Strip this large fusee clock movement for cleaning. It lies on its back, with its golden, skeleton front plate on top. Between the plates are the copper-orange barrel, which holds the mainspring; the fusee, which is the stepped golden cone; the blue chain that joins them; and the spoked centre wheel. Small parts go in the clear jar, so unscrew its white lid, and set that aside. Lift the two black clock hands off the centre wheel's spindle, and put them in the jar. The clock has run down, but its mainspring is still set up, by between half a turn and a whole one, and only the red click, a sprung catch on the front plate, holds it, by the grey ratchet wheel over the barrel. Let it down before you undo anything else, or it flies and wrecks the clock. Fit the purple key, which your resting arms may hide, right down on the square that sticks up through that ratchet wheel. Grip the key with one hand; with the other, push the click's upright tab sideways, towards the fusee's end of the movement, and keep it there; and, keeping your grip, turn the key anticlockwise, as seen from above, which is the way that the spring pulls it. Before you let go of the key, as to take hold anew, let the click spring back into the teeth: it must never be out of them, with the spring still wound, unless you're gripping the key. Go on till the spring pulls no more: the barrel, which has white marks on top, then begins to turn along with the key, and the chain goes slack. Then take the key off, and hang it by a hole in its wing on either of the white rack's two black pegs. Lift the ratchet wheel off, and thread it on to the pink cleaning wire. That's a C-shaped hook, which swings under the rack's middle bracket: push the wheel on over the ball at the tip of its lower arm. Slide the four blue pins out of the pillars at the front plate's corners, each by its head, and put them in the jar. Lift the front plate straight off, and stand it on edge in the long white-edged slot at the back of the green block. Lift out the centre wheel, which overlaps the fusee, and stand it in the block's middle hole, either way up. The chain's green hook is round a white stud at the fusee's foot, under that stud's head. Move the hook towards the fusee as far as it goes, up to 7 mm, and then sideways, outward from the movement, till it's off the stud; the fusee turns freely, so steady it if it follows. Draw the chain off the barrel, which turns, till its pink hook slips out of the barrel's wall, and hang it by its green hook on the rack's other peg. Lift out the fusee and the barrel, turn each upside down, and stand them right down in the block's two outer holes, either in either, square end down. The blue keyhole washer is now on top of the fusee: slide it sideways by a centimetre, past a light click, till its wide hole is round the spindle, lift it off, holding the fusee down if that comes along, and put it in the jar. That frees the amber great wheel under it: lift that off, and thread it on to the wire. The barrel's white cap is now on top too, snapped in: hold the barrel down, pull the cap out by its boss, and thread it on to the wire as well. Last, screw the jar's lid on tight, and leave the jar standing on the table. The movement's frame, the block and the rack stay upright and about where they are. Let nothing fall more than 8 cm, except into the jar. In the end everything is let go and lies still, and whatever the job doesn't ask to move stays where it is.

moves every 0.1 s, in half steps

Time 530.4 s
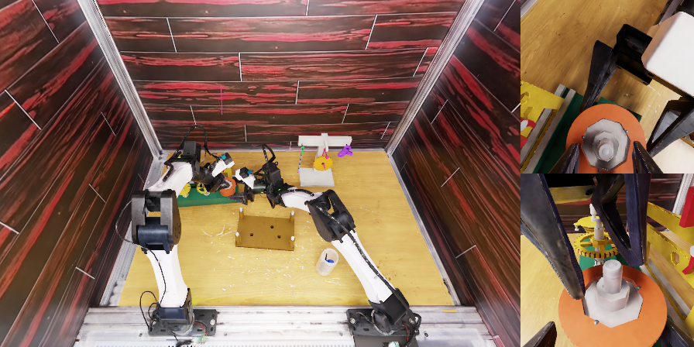C551 R468706396402517505505501600082 L465694397555577533551501414040

R484502505 L505516503
R481500506 L504516502
R484500505 L504516500
R487502504 L504516500
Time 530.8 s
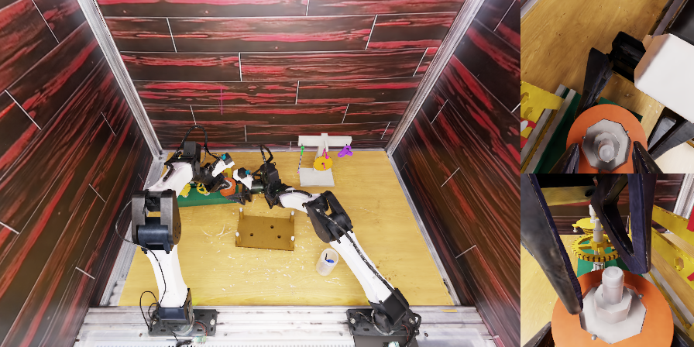C551 R466706396401516505505499600082 L465695397555577534551501414040

R491502504 L504514502
R494502504 L504514502
R495502504 L504514502
R496502503 L502514501
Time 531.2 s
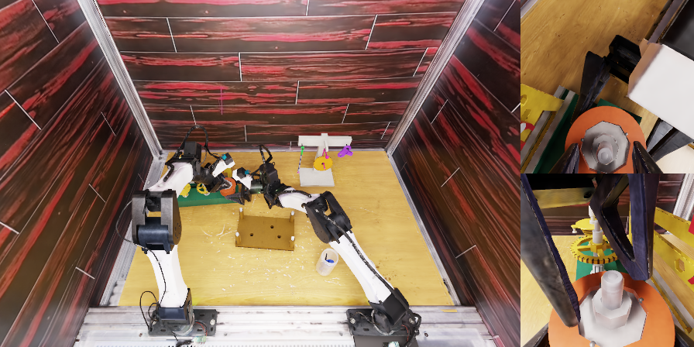C551 R465706396401516505505499600082 L466695397555576534551501414040

R496502503 L500514500
R497504501 L499512502
L498508499
hold
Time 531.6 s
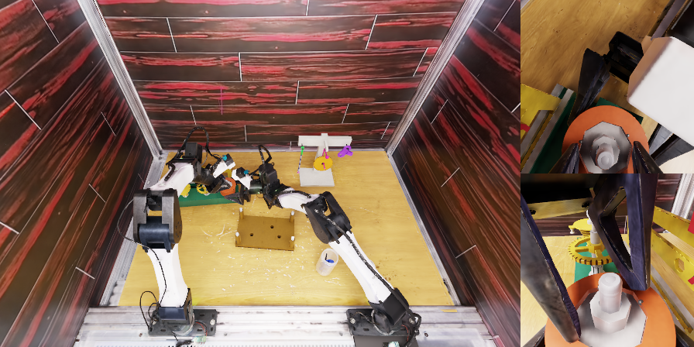C551 R465706396402517507507500600082 L465696397554577533551500414040

hold
hold
L500498500500502500460
L500498500500502500460
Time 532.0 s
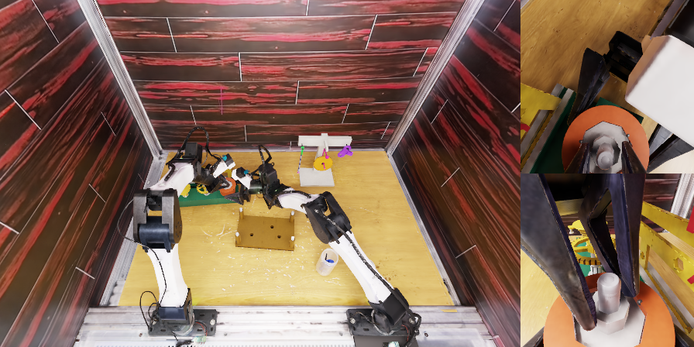C551 R465706396402517507507501600082 L465696397554577533551500414022

L500498500500502500478
L500498500500502500478
L500498500500500500478
R502502501500500500460
R502502501500500500460
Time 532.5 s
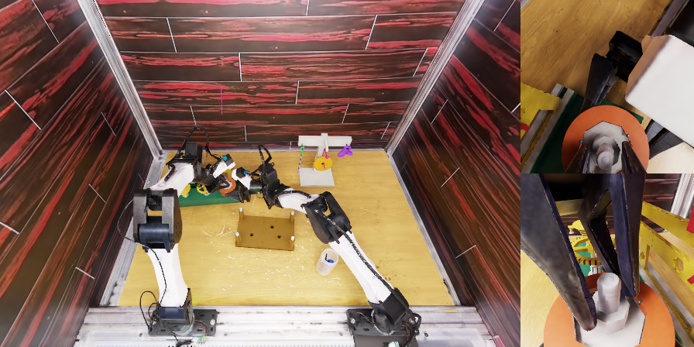C551 R465706397402517507507501600061 L465697397554577533551500414022

R502502501500500500460
R500502500501500498460
R502502501501500498460
R502502501500500500460
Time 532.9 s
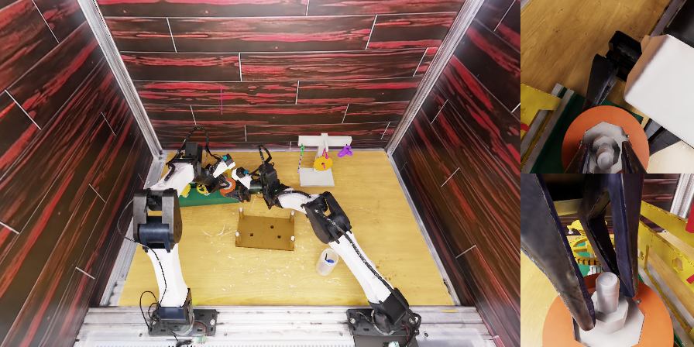C551 R465706397402517507507501600060 L465697397554577533551500414022

hold
L500496500
R502504501 L500492500
R500506500 L500490500
R500508500 L500486500
R500510500 L500480500
